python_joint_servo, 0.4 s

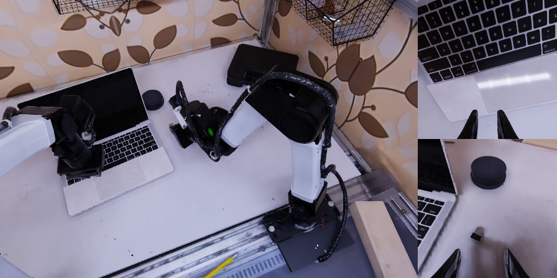R joints 32 108 39 34 11 6, 389 -94 35, 78 27 -56, 34 -94 1, 46. L joints -25 100 70 -57 -1 -15, 294 173 73, 6 0 -100, -19 -98 -1, 19. Camera -117 3 715, 52 -20 -83, -36 -93 0
right.servo_j([0.565, 1.886, 0.686, 0.593, 0.200, 0.110])
right.gripper.move(0.046)
left.servo_j([-0.436, 1.754, 1.219, -0.997, -0.023, -0.257])
left.gripper.move(0.019)

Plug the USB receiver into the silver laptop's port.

right.servo_j([0.566, 1.946, 0.744, 0.516, 0.185, 0.121])
left.servo_j([-0.350, 1.736, 1.260, -1.072, -0.010, -0.033])
left.gripper.move(0.009)
